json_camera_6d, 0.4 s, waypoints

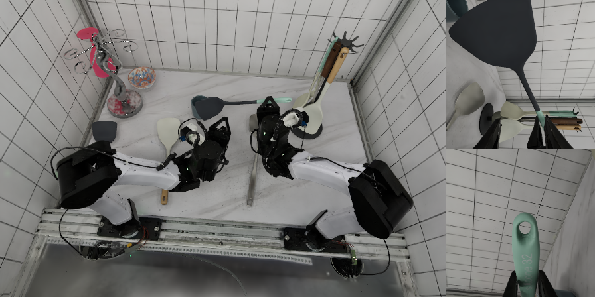R 150 -149 819, 14 -82 55, 21 57 80, 17. L 3 -74 810, 28 -78 57, 12 -56 -82, 44. Camera 867, 3 -51 -86
{"right": {"position": [0.150, -0.149, 0.819], "rotation": [0.968, -0.006, -0.251, 0.211, 0.566, 0.797], "gripper": 0.017}, "left": {"position": [0.003, -0.074, 0.810], "rotation": [-0.953, -0.294, 0.066, 0.116, -0.559, -0.821], "gripper": 0.044}}

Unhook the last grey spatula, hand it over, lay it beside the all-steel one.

{"right": {"position": [0.129, -0.145, 0.828], "rotation": [0.985, 0.114, -0.127, 0.047, 0.536, 0.843], "gripper": 0.000}, "left": {"position": [-0.004, -0.086, 0.807], "rotation": [-0.976, -0.204, 0.079, 0.039, -0.517, -0.855], "gripper": 0.044}}
